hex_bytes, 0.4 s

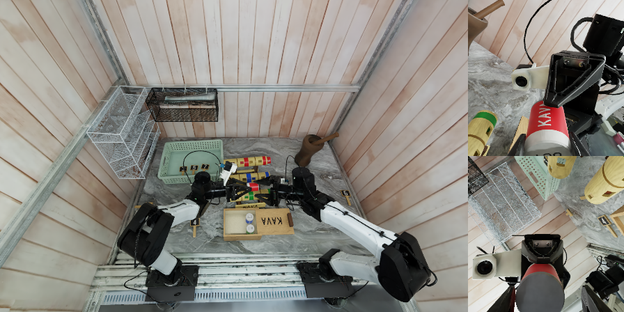R 92 674 383, -91 30 29, 8 81 -58, 57. L 54 674 390, 99 0 10, 8 -59 -80, 35. Camera 904, 0 77 63, 100 0 0

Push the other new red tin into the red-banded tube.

8007FF7FE8017F6803621800800800800800800C04
